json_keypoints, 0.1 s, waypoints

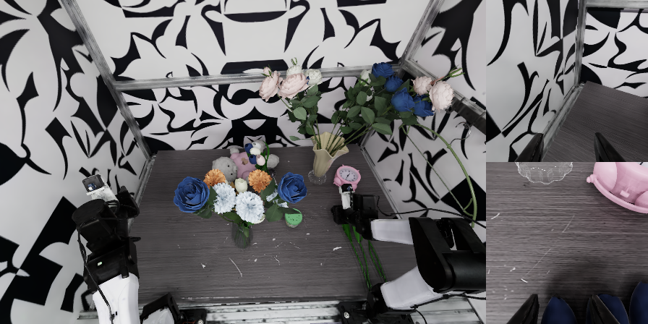R 351 -314 29, 67 1 -74, 2 -100 1, 42. L 279 436 325, 88 41 -23, 42 -91 0, 41. Camera -75 68 824, 67 0 -74, -4 -100 -3
{"right": {"points": [270.4, -315.4, 117.7, 350.6, -283.7, 28.9, 351.9, -345.3, 29.4]}, "left": {"points": [172.8, 386.8, 352.0, 291.6, 408.6, 324.8, 265.5, 464.1, 324.6]}}

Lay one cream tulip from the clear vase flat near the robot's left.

{"right": {"points": [258.5, -309.6, 145.8, 338.7, -277.3, 56.9, 340.0, -339.7, 57.4]}, "left": {"points": [172.4, 387.4, 351.7, 291.2, 409.0, 324.8, 265.9, 463.7, 324.6]}}
